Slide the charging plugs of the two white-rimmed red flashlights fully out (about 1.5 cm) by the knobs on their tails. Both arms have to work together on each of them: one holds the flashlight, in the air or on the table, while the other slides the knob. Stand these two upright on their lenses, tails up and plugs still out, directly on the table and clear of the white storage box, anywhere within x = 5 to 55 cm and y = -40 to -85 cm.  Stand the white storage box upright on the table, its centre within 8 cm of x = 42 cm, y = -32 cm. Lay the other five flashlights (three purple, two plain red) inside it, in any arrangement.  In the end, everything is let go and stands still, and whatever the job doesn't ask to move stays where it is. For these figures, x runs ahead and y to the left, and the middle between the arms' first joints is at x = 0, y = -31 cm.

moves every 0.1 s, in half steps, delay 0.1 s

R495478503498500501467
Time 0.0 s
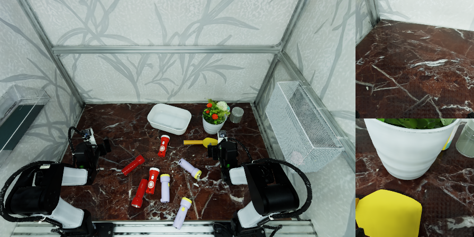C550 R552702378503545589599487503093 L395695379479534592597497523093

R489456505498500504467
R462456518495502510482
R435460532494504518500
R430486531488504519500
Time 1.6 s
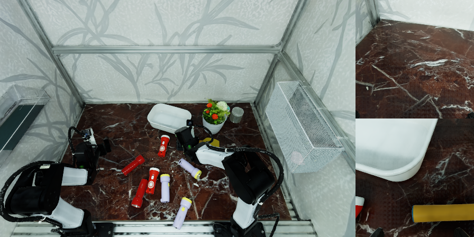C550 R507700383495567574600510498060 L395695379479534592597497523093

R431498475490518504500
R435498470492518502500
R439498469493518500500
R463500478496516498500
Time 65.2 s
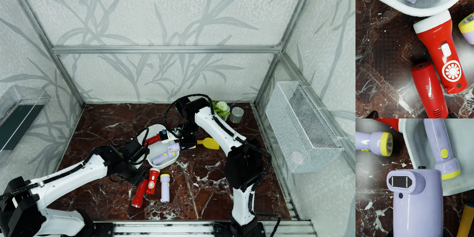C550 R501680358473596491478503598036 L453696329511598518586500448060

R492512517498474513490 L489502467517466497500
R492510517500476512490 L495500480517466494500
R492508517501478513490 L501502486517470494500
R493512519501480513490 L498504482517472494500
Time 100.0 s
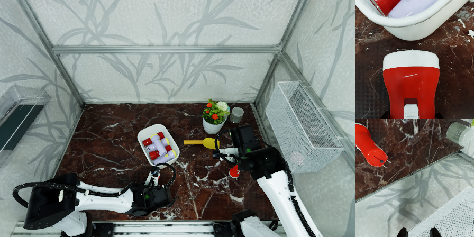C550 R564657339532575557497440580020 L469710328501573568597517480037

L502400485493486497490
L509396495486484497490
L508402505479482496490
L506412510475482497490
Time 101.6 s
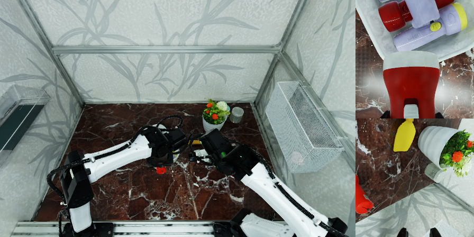C550 R539659345516571569482434572020 L479685343492597523599505513037

R423520493513488502500 L503504505487490489490
R423518486514488503500 L505496501491492489490
R423518481514488503500 L507490500495494491490
R424518476514488503500 L508486498498496492490
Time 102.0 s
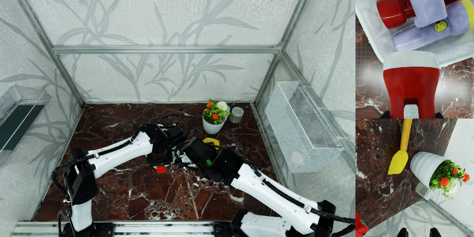C550 R524661343506567574476429567020 L478688344493598516599505516037

R426518470514490503500 L507484500499496494490
R428518467514490503500 L507486500499496494490
R431518465513490506500 L506486499499496494490
R437518459514490508500 L502488499
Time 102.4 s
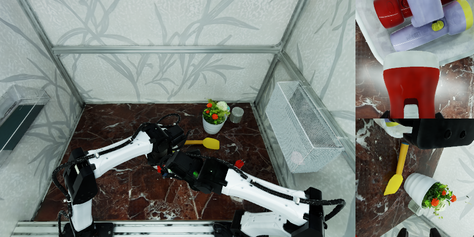C550 R510662337495564577472425560020 L479688344494599516599503517037

R439518453514488508500 L498492497
R439518450514488508500 L497492499
R443518448514488508500 L497494499
R446518446512488509500 L497494499
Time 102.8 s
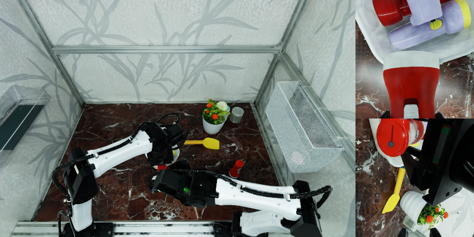C550 R498664329484560579470421554020 L479687344495599515598502518037

R454516448512490509500 L499496498
R468512463511494507500
R476522487510498505500
R480528505509498504500
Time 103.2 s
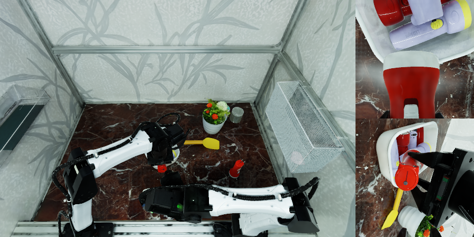C550 R489665321474556579470418549020 L479687344495599515598502518037

R480534510508498502500
R480528510507496500500
R486522516507498500500
R494520518506498499500
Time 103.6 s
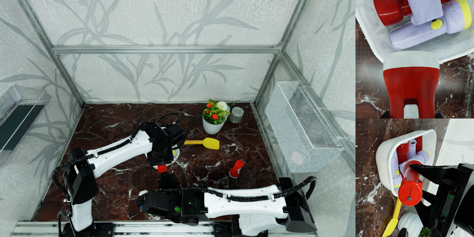C550 R485669321471554579472416547020 L479687344495599515598502518037

R499520517505498497500
R498522515504498495500
R498522515503498493500
R499524514501498495500
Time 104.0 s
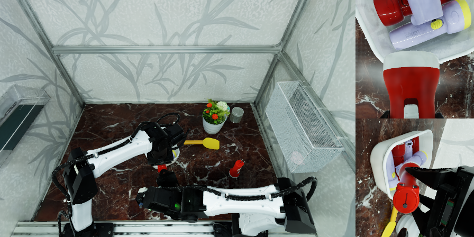C550 R484670324470552580473415545020 L479687344495599515598502518037

R502524508500498493500
R504520502500498493500
R503518498500498493500
R504518500501498495500
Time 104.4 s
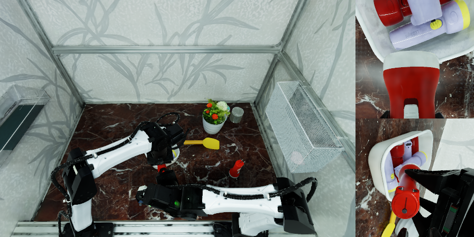C550 R484670326470552580473415545020 L479686344496599515598501518037

R504518500501498495500
R504518500501498495500
R506514499501498495500
R504508500
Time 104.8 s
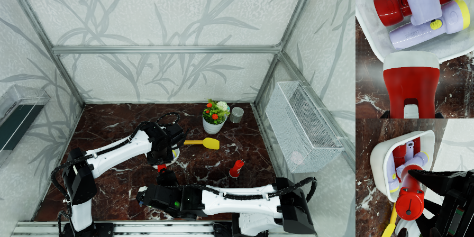C550 R484672325470552580472415545020 L479686344496599515598501518037

hold
hold
hold
hold
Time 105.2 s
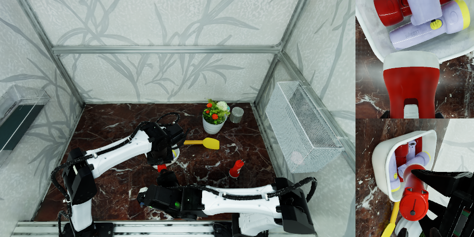C550 R484673325470552580470415544020 L479686344496599515598502518037

R498502501498506508500
R496506500497512518500
R494510501495518526500
R494512501494520532500
R494510509496516524500
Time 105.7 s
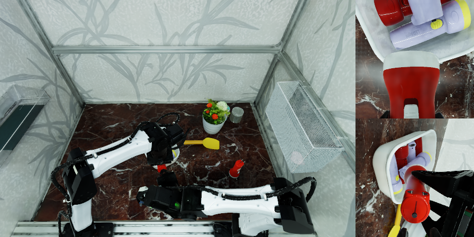C550 R484674326470552580478415547020 L479686344496599515598502518037

R495506515499512517500
R494504518500508512500
R495506519500506507500
R495506515500504504500
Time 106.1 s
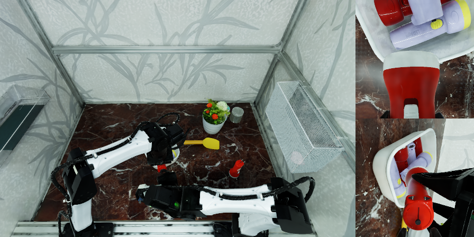C550 R484676327470551581487414549020 L479686344496599515598502518037

R494504509
R495504503
R497504502
R497504502
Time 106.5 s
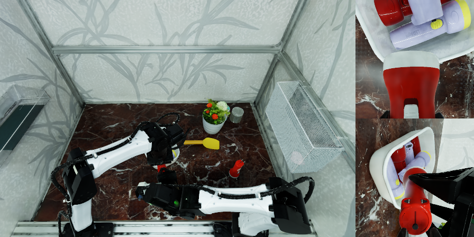C550 R483676328471550581489414549020 L479686344496599515598502518037

R497506502
R498506504
R499504503
R499502503
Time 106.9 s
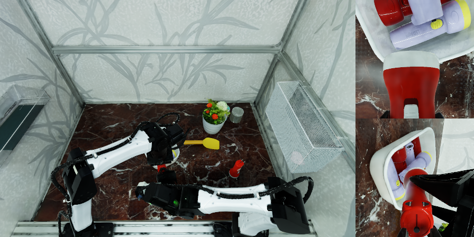C550 R483676329471550581488414549020 L479686344496599515598502518037

R499502505
R498504508
R496506509
R496508509
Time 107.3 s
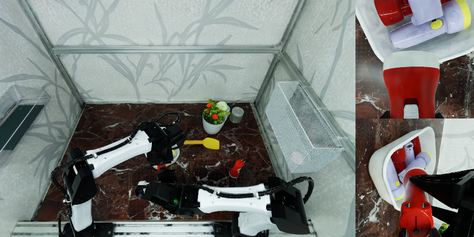C550 R483677330471550581489414549020 L479686344496599515598502518037

R495508510
R495506508
R497504507
R498504504
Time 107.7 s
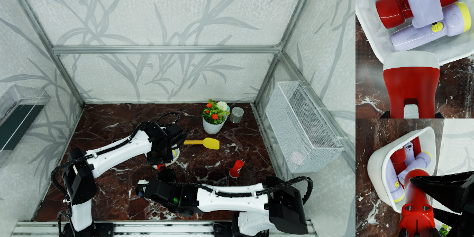C550 R482678331471550581489414549020 L478686344495599516598502518037

R498504501
R500504500
hold
hold
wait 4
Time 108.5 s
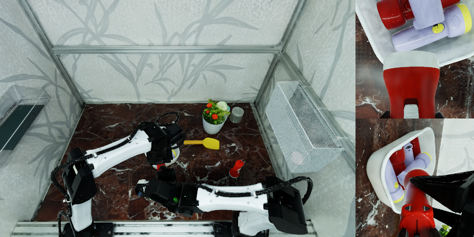C550 R482678331470550582489413549020 L478686345495599516598502519037

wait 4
R500502500500500500480
R500504500500500500480
R503504501499500498494
hold
